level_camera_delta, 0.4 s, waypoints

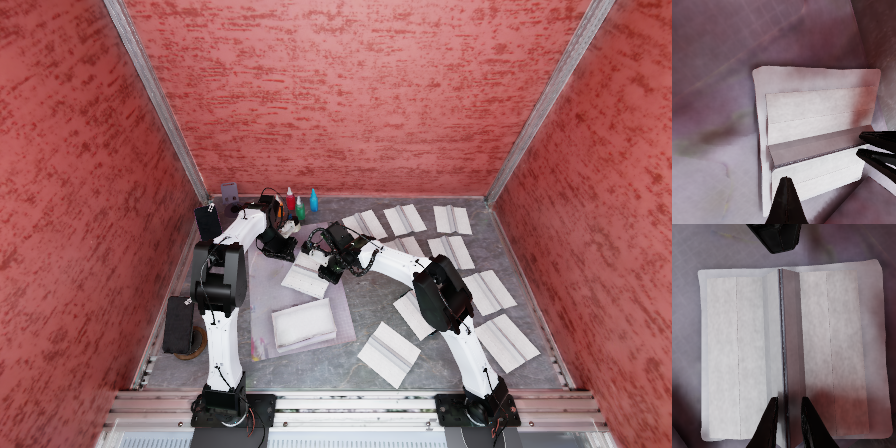R -32 857 494, -45 87 18, 39 2 92, 14. L -134 834 534, 39 92 1, 86 -36 -35, 0. Camera 891, 1 77 63, 100 -1 0

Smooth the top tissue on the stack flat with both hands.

R499497499502500499500 L510507502503498500500
